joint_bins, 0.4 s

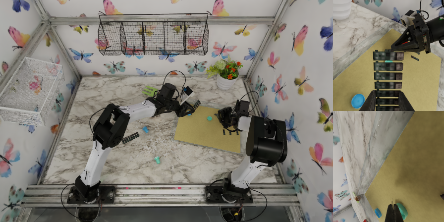R joints -12 100 45 5 -25 63, 400 -321 47, 66 28 -69, -64 -27 -72, 1. L joints -40 133 98 0 35 3, 395 -159 112, 14 -87 -47, -92 -29 26, 31. Camera -142 -29 878, 57 0 -82, 0 -100 0

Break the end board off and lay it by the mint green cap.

129 129 126 133 129 129 0 128 128 128 128 128 128 55
